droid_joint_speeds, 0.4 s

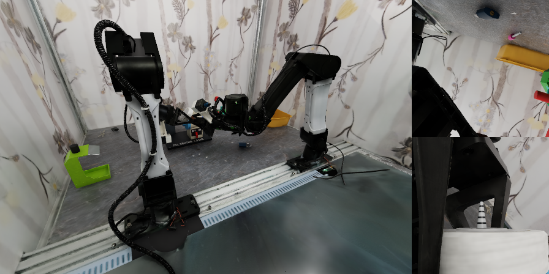R joints 68 103 44 54 29 -34, 249 113 173, 77 64 -9, 56 -59 59, 19. L joints -3 94 65 -67 67 -101, 256 138 174, -11 -91 -41, 96 1 -27, 75. Camera -328 326 430, 80 -37 -48, -42 -91 0

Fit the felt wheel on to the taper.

[0.00, 0.00, -0.02, 0.02, -0.01, 0.00, 1.00, 0.04, 0.19, -0.02, -0.21, 0.26, 0.60, 0.20]
